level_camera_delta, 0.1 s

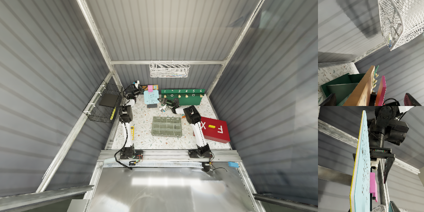R -16 711 639, -95 -19 26, 2 -84 -55, 31. L -146 639 752, 87 -13 48, 14 -86 -49, 76. Camera 897, -1 79 61, 100 2 0

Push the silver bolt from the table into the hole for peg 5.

R512510494491496497501 L476498502504472502501
